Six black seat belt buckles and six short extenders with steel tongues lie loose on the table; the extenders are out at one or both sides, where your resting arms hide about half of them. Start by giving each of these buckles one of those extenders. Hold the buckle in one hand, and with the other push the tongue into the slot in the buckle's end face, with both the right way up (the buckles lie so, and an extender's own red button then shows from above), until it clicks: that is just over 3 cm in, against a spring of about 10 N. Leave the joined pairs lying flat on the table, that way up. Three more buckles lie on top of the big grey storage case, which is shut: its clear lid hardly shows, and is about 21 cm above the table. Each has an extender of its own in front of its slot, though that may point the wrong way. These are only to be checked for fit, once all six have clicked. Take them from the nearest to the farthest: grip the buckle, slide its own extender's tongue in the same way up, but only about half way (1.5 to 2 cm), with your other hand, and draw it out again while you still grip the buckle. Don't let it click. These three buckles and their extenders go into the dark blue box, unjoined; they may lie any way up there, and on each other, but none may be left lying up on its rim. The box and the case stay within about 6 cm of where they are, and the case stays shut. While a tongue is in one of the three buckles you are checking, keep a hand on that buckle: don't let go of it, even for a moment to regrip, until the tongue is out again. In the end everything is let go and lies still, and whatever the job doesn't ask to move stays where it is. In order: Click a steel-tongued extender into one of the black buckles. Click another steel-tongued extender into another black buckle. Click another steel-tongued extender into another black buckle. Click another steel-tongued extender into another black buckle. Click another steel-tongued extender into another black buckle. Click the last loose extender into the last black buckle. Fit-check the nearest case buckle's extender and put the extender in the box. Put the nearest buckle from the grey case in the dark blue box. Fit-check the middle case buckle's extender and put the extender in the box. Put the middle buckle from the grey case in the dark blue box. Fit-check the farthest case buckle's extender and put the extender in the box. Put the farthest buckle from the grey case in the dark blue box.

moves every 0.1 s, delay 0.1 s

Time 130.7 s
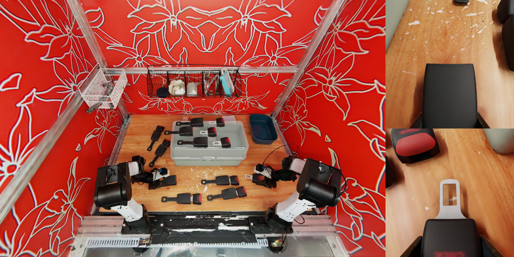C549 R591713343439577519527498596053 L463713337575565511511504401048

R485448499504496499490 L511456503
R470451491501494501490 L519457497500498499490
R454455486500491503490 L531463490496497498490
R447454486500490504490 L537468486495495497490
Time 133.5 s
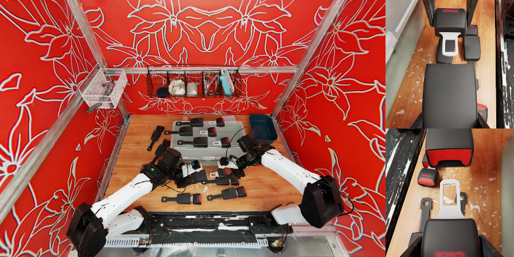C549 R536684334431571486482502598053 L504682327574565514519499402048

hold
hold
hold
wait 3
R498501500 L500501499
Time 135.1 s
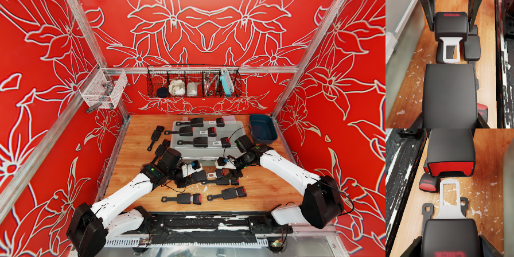C549 R533683333430570485482504598053 L504682327574565514519500402048

R495502501
R496502501
R496502502
R496502502
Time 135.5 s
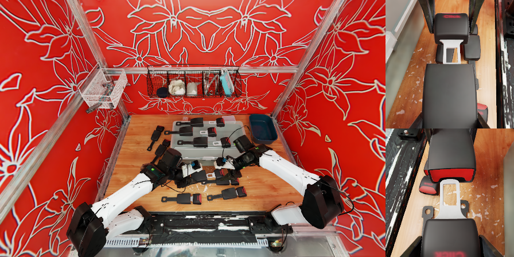C549 R531683332430570485482504598053 L504682327574566514519499402048

R496503502
R495503502
R496503502
R497502503 L501498501
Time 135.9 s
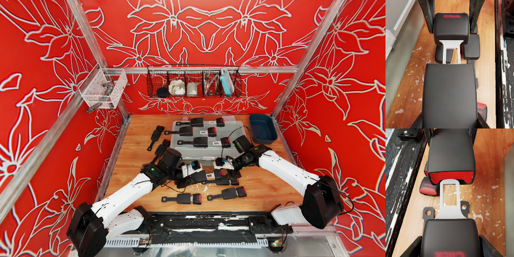C549 R530683332431570484483505598053 L504682327574566513519499402048

R497502503 L501498501
R497502503 L501498501
R497502503 L501498501
R498502503 L502498501
R498501503 L502497501
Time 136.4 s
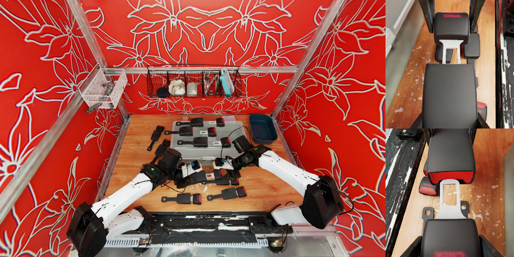C549 R530683332431571485483503598053 L503683327574566513519498402048

R499501502 L502497501
hold
R502502500
R502502499
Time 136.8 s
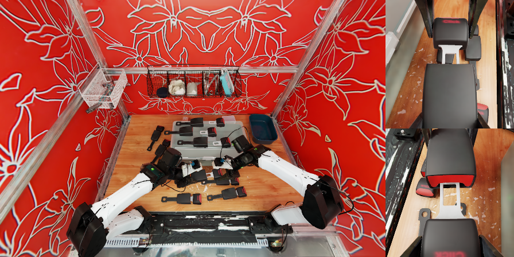C549 R529683333430571487482501598053 L504682328574565514519500402048

R502502499
R502502499
R502502499
R502502499
R502502500
R501502500
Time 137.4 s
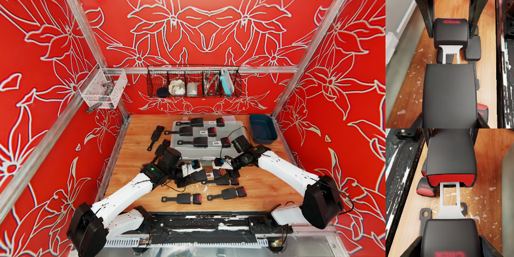C549 R529683332431571486482502598053 L504682328574565514519500402048

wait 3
R497500500
R493500500
R487500500
R481499499
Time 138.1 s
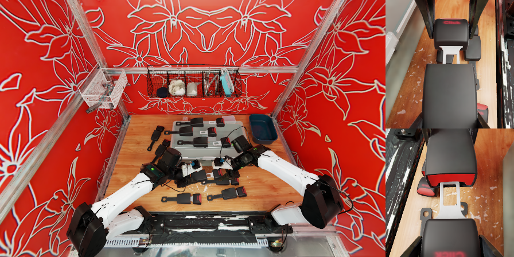C549 R528684332431571486483503598053 L504682328574566514519499402048

R478499499
R477499498
R476498498 L501499501
R472496499502500504490 L503496502502500498490
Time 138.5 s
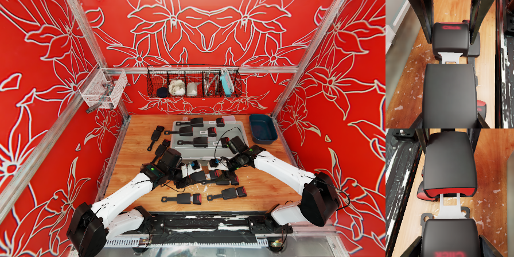C549 R524685331434574485484505599053 L502683327572568513520497402048

R476494500502499505490 L505494503503500497490
R480493501502499506490 L506493503504501496490
R485492501502498506490 L506493503503501496490
R488493500502498506490 L506493502503501496490
